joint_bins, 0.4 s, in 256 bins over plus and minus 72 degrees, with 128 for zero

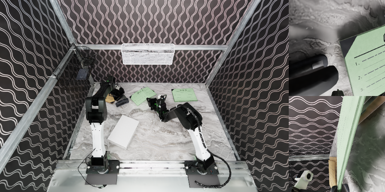R joints 33 135 69 55 -3 86, 503 23 63, 81 56 -20, -13 -16 -98, 3. L joints -1 133 111 -53 32 -30, 509 217 77, 23 -52 -82, 36 -74 57, 0. Camera -118 53 879, 63 0 -78, 0 -100 0

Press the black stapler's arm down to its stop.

130 128 128 128 130 129 0 128 128 128 127 128 128 0
